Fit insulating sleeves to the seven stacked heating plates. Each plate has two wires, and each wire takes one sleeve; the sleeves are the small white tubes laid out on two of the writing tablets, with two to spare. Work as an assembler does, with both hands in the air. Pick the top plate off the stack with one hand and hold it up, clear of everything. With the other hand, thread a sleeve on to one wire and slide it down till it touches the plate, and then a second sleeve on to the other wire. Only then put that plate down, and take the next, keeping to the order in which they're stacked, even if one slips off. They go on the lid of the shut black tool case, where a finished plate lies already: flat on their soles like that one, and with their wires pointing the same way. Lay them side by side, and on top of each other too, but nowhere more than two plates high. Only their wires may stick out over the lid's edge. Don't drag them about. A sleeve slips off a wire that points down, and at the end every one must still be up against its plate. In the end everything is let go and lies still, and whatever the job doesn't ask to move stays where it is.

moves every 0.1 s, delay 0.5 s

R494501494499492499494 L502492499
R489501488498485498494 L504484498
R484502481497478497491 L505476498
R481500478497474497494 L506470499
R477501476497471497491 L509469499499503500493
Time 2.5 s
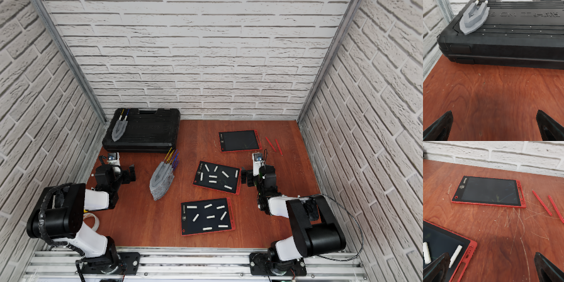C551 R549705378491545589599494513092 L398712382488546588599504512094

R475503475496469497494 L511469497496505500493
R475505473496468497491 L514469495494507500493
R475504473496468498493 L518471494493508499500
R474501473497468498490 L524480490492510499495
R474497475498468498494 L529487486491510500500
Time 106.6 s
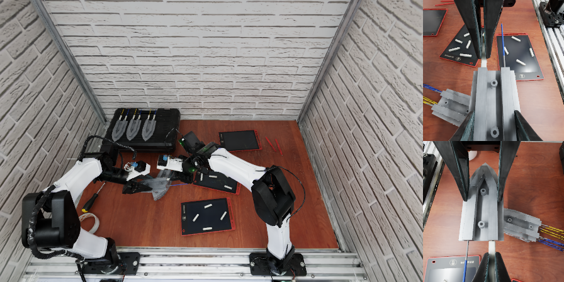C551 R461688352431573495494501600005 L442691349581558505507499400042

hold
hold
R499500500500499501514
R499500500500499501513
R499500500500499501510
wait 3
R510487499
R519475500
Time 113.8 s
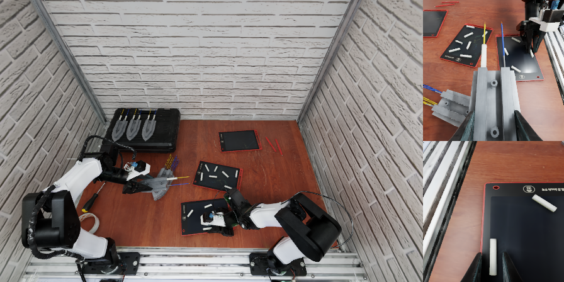C551 R498724315425566490489501599021 L443691349582558505507499400042

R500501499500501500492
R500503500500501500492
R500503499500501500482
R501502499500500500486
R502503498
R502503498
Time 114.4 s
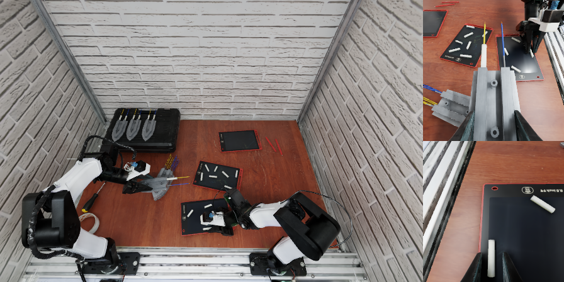C551 R498724315425566491489501599019 L443691349582558505507499400042

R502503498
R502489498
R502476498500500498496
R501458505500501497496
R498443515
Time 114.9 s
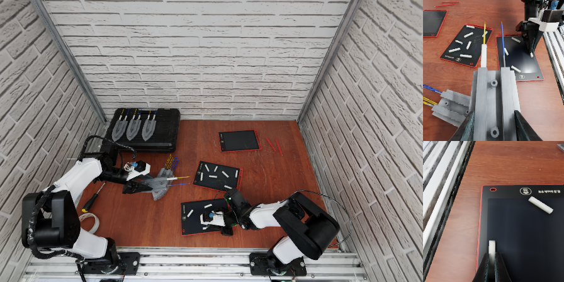C551 R498724315424565492490500599005 L443691349582558505507499400042

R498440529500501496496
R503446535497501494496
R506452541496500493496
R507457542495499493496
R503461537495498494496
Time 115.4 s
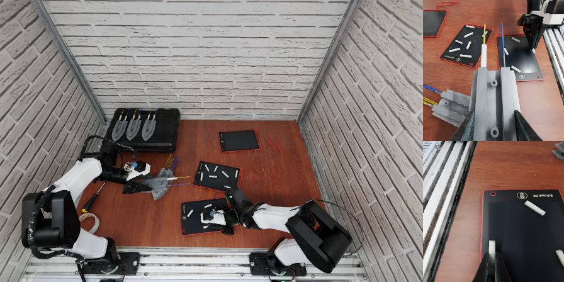C551 R496711319424565494491498600005 L443691349582558505507499400042

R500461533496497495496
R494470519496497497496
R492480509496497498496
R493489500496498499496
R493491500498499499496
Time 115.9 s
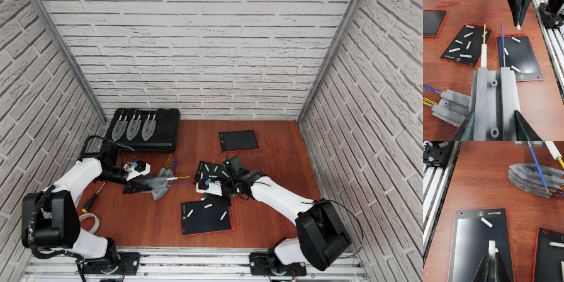C551 R496694339428570499496498600005 L443691349582558505507499400042

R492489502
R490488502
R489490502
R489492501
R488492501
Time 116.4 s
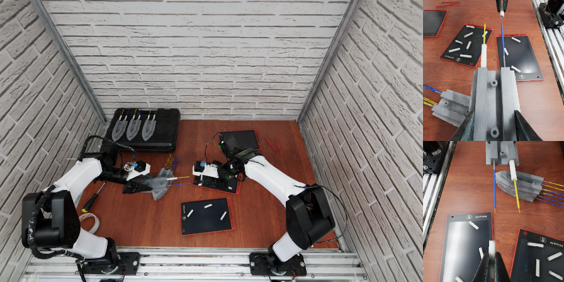C551 R493687346431572495495501600005 L443691349582558505507499400042

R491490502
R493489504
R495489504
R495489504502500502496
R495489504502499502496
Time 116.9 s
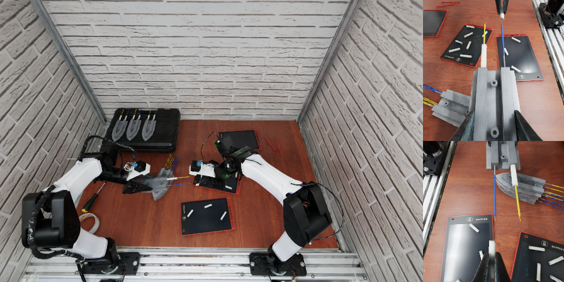C551 R490687346432573494494502600005 L443691349582558505507499400042

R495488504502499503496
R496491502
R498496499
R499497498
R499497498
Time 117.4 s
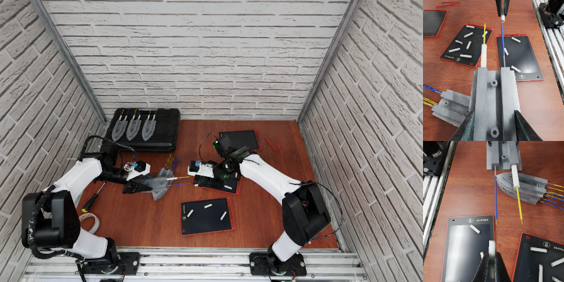C551 R489686347432573495494502600005 L443691349582558505507499400042

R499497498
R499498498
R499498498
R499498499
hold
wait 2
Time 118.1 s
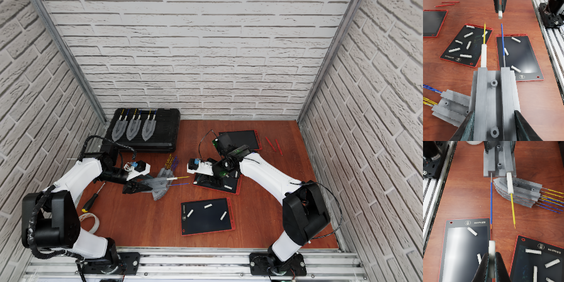C551 R489685347431572495494501600005 L443691349582558505507499400042

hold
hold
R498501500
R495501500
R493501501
